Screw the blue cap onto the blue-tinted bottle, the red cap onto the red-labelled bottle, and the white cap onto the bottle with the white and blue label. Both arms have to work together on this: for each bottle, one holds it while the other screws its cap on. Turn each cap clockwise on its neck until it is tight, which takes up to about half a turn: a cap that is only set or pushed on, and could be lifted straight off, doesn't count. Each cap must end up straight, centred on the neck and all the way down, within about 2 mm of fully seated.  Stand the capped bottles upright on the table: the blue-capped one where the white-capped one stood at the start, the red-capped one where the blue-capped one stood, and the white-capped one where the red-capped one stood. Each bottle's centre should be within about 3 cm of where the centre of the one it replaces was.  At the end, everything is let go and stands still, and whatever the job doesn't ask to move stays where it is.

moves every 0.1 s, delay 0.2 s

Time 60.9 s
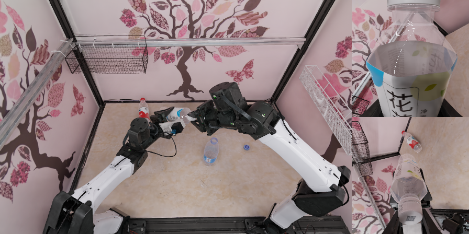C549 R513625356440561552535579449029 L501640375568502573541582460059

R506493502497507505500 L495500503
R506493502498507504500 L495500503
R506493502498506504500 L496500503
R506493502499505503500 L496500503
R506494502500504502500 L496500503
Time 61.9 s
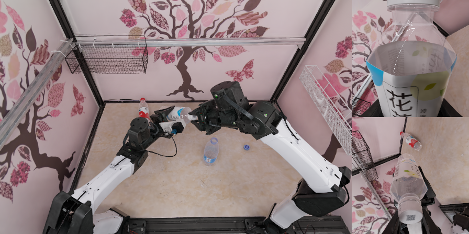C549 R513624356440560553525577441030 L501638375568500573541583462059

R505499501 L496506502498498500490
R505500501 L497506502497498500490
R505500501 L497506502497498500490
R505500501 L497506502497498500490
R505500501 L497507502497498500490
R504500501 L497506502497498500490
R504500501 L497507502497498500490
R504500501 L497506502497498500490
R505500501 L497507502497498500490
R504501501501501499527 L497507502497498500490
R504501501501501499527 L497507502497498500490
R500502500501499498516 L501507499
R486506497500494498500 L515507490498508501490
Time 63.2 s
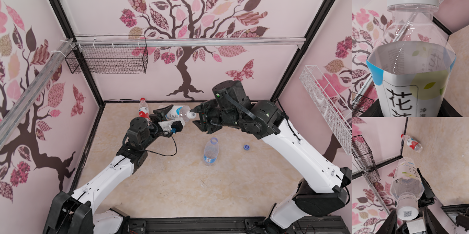C549 R516622357442559556521577440048 L498637377564499577544583465059

R481511499499493498500 L517507488498510501490
R482512500499493498500 L516506489498509501490
R488505495500493499500 L514505490499508501490
R497496490500495500500 L510503493499506501490
R514492489504495496500 L504511495497506498490
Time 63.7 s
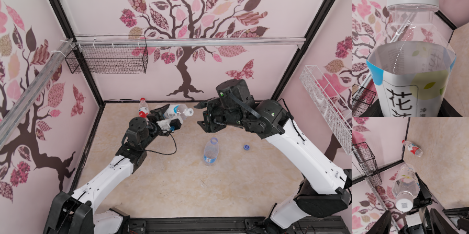C549 R517622357444560557522577440055 L497639378562501579545582464059

R529490487507494491500 L499519496495505496490
R542494490508495487500 L495528496492505493490
R550498493508497486500 L492528497492505491490
R553505498507498484500 L491524499493505489490
R551515502504499483500 L492526499493505489490
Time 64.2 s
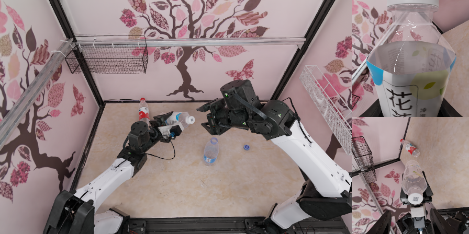C549 R521622354445562556531577445055 L500646374568506573542578455059

R548519504503499482500 L493529500492506489490
R547521505502499483500 L492532499492506489490
R533514501501498487500 L494519501495504491490
R533512501501498488500 L495516500496504490490
R534513502500498489500 L496514500496505489490
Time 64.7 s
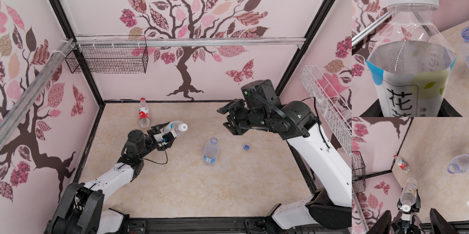C549 R542626357459568560546573449055 L496663372574509567547564439059

R541517504500500488500 L493522500494505489490
R542518504499500487500 L494523500491506487490
R539517503499499488500 L495517500489508485490
R526511500506481478500 L496510500488508484490
R514506497512464467500 L497507500487509484490
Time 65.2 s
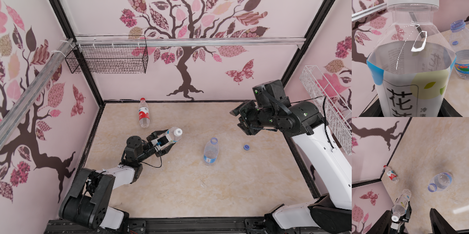C549 R556632361471574561555565447055 L494674371579509561550549428059

R504501494517450459500 L498507499486509485490
R502499494519444455500 L498509499484509485490
R502498494520441452500 L497512499483509486490
R502499494521439451500 L497513500483509486490
R502498495519445456500 L498516501487507489490
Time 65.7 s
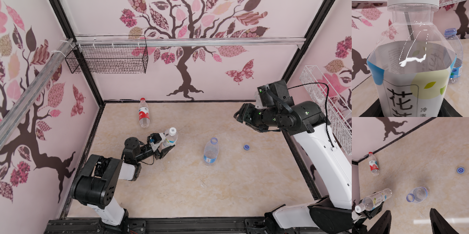C549 R562634362475576560591539488055 L494680370586506551548522415059

R501497495517453463500 L498516503491505492490
R501498495514462470500 L498513504496504494490
R501498495511469476500 L497510505499502496490
R501498495508477483500 L497506506501501497490
R501498495508479484500 L497504506503500498490
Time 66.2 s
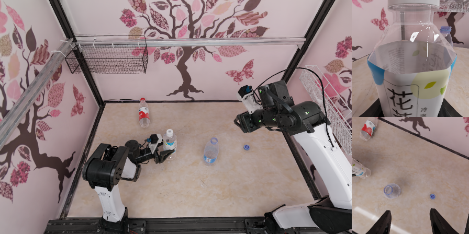C549 R562634363475576560587491548055 L494689369590506542542499409059

R501498495507480484500 L496504507503499499490
R502498495508479484500 L496506508503499499490
R502498495508479484500 L496507508503498499490
R501498495508479484500 L496508508503498500490
R501498496507481485500 L496507507503498500490
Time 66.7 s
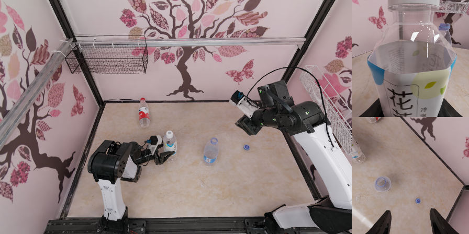C549 R562634363475576560567469567055 L494692368591505540540497409059

R501498496511470476500 L496503507504498500490
R502499496515459467500 L495503507503498500490
R502499496512466473500 L495503507502498500490
R502499496508478483500 L496502507
R501498496504489492500 L496502507
